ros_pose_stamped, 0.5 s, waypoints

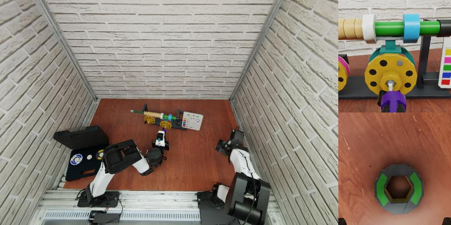R 252 -409 72, 41 -23 -88, -49 -87 0, 92. L 337 -23 114, 98 -20 1, -20 -98 0, 7. Camera -112 -58 881, 63 0 -78, 1 -100 0
right_pose: {position: {x: 0.2518, y: -0.4087, z: 0.0720}, orientation: {x: 0.939, y: -0.243, z: 0.234, w: 0.062}}
right_gripper: {position: 0.0923}
left_pose: {position: {x: 0.3372, y: -0.0234, z: 0.1142}, orientation: {x: 0.700, y: -0.069, z: 0.708, w: 0.069}}
left_gripper: {position: 0.0066}

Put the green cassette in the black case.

right_pose: {position: {x: 0.2521, y: -0.4085, z: 0.0722}, orientation: {x: 0.939, y: -0.243, z: 0.235, w: 0.061}}
right_gripper: {position: 0.0929}
left_pose: {position: {x: 0.3378, y: -0.0244, z: 0.1109}, orientation: {x: 0.694, y: -0.072, z: 0.712, w: 0.077}}
left_gripper: {position: 0.0000}
